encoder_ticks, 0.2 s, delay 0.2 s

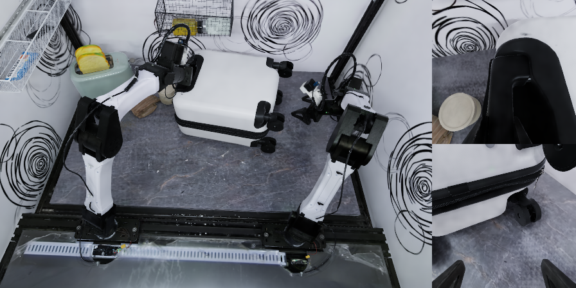R joints -23 122 92 -42 -52 -71, 470 -361 117, 48 66 -58, 82 -57 4, 85. L joints -24 121 105 -25 -9 -7, 547 91 196, 74 -16 -65, -22 -98 0, 29. Camera -176 -43 894, 51 0 -86, 3 -100 2
1787,3440,3093,1568,1454,1236,85,1773,3419,3241,1761,1944,1968,29

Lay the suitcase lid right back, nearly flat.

1791,3342,3085,1435,1394,1136,86,1773,3419,3241,1761,1944,1968,25
